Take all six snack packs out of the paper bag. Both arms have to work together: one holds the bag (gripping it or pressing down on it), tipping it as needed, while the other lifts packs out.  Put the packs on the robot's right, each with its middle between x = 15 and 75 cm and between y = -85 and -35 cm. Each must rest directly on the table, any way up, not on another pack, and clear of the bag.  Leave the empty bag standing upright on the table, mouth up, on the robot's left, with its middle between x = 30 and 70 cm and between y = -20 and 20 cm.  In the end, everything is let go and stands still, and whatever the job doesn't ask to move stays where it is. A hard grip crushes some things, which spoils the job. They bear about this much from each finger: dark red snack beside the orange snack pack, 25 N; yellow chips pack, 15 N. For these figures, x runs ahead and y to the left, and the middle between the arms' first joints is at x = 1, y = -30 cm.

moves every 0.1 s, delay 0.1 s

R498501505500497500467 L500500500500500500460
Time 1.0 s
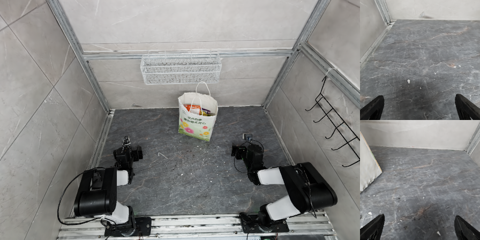C550 R580709380507539592599490497093 L422711374486552584599504514093

R495502510500494501467 L500500500500500500460
R488504523501487502483 L500500500500500500460
R483502536503482502500 L500500500500500500479
R478500544504477503500 L500500500500500500488
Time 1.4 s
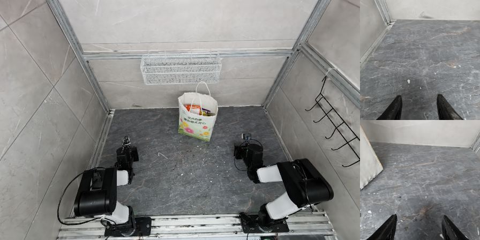C550 R579713383501542591600491503060 L422711374486552584599504514039

R474498545505473503500
R478495533505478503500
R476497531505477503500
R475500531504475503500
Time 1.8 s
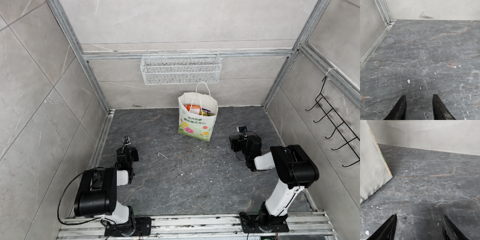C550 R574714395482540590597494522060 L422711374486552584599504514033

R480501527503479502500
R479502528503479502500
R476506528501477502500
R480508523500481502500
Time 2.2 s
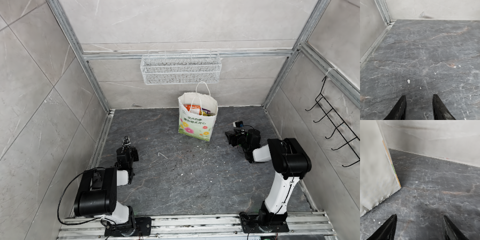C550 R568714405464535586591495540060 L422711374486552584599504514033

R479510523499484502500
R475511521498485501500
R479510518498489501500
R476510518497492500500
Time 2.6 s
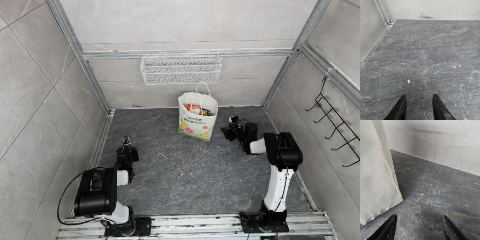C550 R563715415452533581585496552060 L422711374486552584599504514033

R469510516497495500500
R461510519497496500500
R460511517497498500500
R464511514496500500500
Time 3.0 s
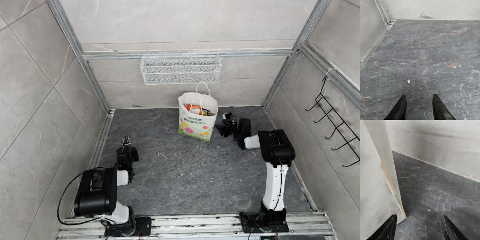C550 R554715421447533578582495557060 L422711374486552584599504514033

R465510512496501501500
R458508510497500501500
R453507508497498501500
R451507507497497501500
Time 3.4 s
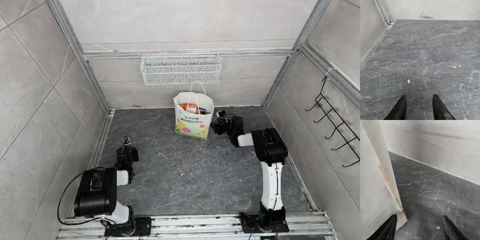C550 R546716426449534579583495555060 L422711374486552584599504514033

R451507507497497501500
R452508506497498501500 L501494504499501500500
R452508506497498501500 L503487508499502500500
R455509504497498501500 L505474515498505500500
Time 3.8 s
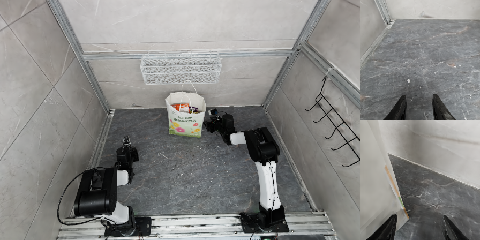C550 R535716429449533580583495555060 L422711374486553584599504514033

R457509503496497501500 L508462522498507500500
R462509501496497501500 L509459522497508500500
R463509501496497501500 L511464520495508500500
R464509500497497501500 L512471516492509499500
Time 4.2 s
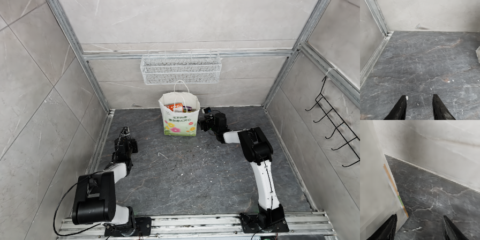C550 R526716432450533580584495555060 L423699382490551585600504509033

R462509500497497500500 L513472515491509499500
R467509497497496500500 L511478510492508499500
R466508497497496500500 L511477510492508500500
R464509497497496501500 L512477511491509500500
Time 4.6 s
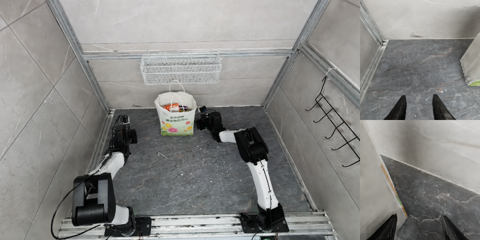C550 R520716434451534580584495554060 L425688389496555584600503502033

R461509499497496501500 L513471517492509500500
R464509496497495501500 L511479513493508500500
R464508495497495501500 L512483512492508499500
R464508496497495501500 L513484511490509499500
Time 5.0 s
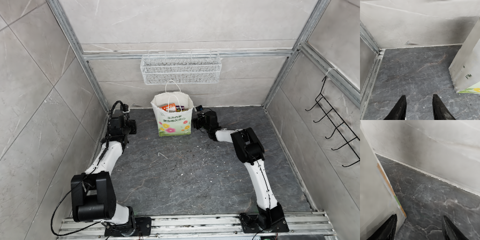C550 R514716436451534580584495554060 L427677395502558582600503495033

R461508497498495501500 L514475517491510499500
R465509495498495501500 L512479512493508500500
R468509492497495501500 L516482512492509500500
R472508491497495500500 L519486513490510500500
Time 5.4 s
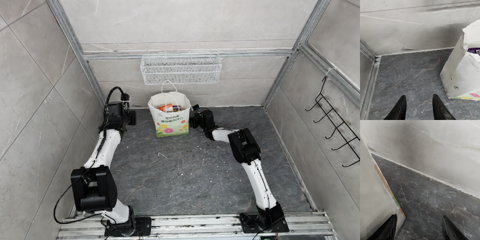C550 R510716438451534580584495554060 L429667401508560580599502489033

R473507491497495500500 L523481519490511499500
R475508491498496500500 L518487512492509499500
R479506489498496500500 L519492508491509499500
R483505487498496500500 L519497506490509499500
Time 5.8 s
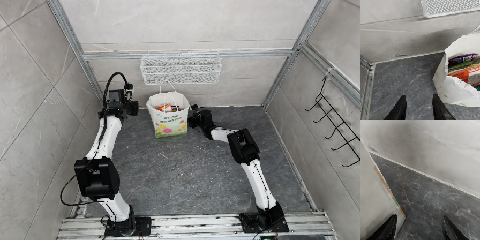C550 R508716438451534580584496554060 L434659409514563576598501480033

R485504485498495500500 L520495510491509499500
R486503484498495500500 L519497508492508500500
R487499485499495501500 L516499504493507500500
R487491489501496502500 L513501501494506500500
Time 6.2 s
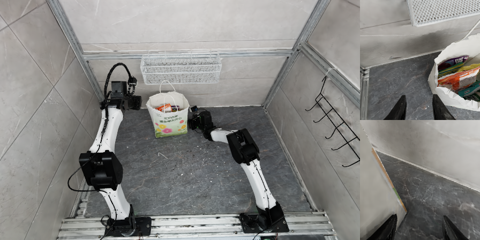C550 R508720436451537579584496554060 L439656413520567572596500474033

R488485490502496502500 L511502500494505499500
R488481491502496502500 L510501501495504499500
R489479491503496502500 L510500502496504499500
R490475492503496503500 L510500502496504500500
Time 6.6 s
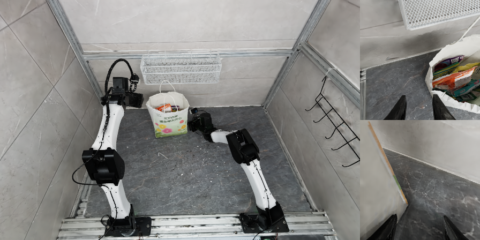C550 R509722434451539578584497555060 L441654415522569569596499471033

R490474493504496503500 L510500502496504500500
R490473494504497503500 L509501502496504500500
R490473496504497503500 L507503500497503500500
R490474496504497503500 L505505498497503499500
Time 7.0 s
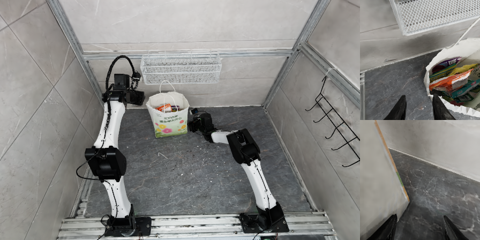C550 R509722433450540577583497555060 L443653416523570568595499469033

R490474497504497503500 L504505498497502499500
R490475497504497503500 L504504499498502499500
R490476498504497503500 L503504499
R491483498503497502500 L503503500
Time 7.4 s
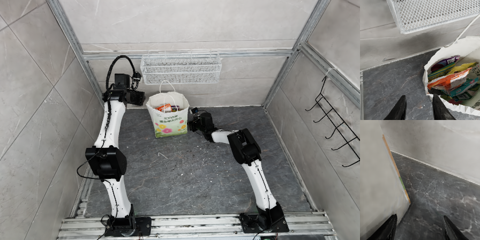C550 R509719433450538578583497555060 L444653416524571566595498468033

R492492497502498502500 L502502500
R492498497
R493499497
R493499497
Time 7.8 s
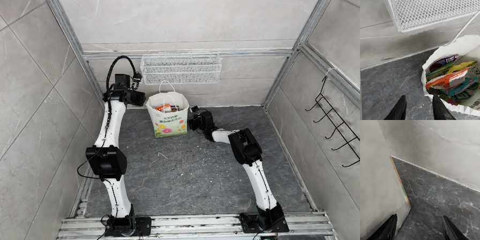C550 R508716433449536578583497556060 L444654416525571565594497467033

R494500497
R497501498
R499502499
R501503500
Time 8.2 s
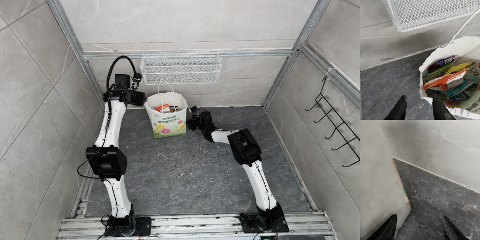C550 R506715433448535578582497557060 L444654416526571565594497467033

R501503500
R501503500
R501503500
R501503500
R501502500
R501502500
R501503500
R501503500
R501503500 L500503502499499501500
R501502500 L501507504497498501500
R501502500 L502517508494496502500
R501502500 L501529511491493503500
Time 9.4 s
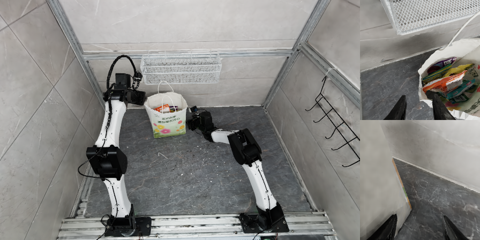C550 R506715432447535578582497557060 L445653417526571566594498466033

R501502500 L500536513490493502500
R501503500 L499535512491493502500
R501502500 L497528511494494501500
R501502500 L497519509497495501500
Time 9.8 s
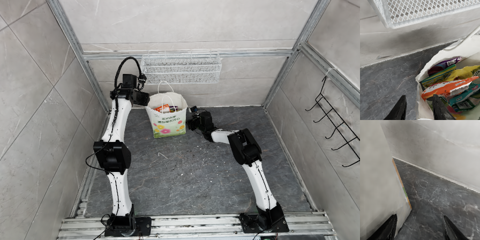C550 R506715432447535578582497557060 L447662422523576561595496469033

R501502500 L497513508498496501500
R501502500 L498510509499497501500
R501502500 L498511510
R501502500 L498512508
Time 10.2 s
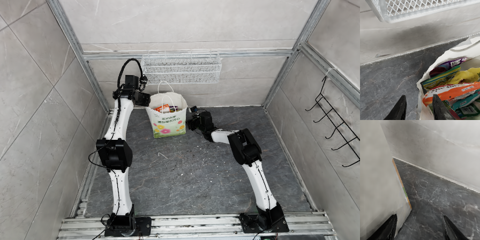C550 R506715432447535578582497557060 L447666424522577560595497470033

R501502500 L498512507
R501502500 L498510508
R501502500 L499508508
R501502500 L498506506
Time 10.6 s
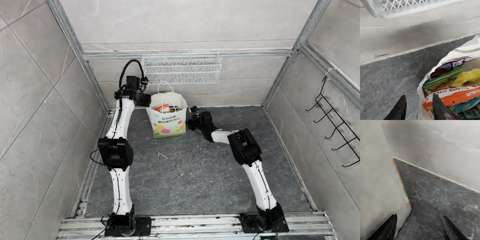C550 R506715432447535578582497557060 L448669426521577560595496470033

R501502500 L498505504
R501502500 L497504503
R501502500 L497504503
R501502500 L497504502
